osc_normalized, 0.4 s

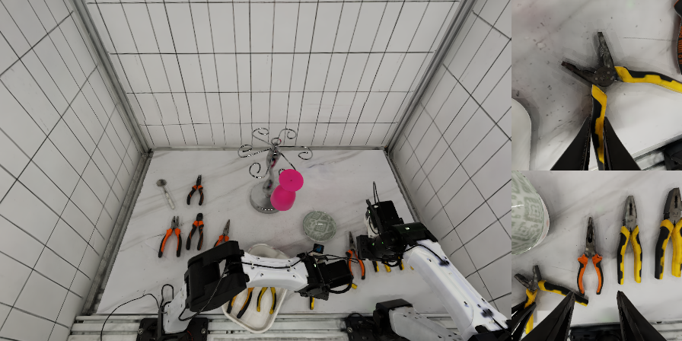R 195 -288 101, 26 -3 -97, -9 -100 0, 53. L 122 -118 18, 23 -20 -95, -33 -94 12, 14. Camera -132 57 884, 65 0 -76, -1 -100 -1

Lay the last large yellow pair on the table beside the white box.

[0.000, 0.000, 0.000, 0.000, 0.000, 0.000, -0.13, -0.001, 0.013, 0.000, 0.000, 0.000, 0.000, 1.00]
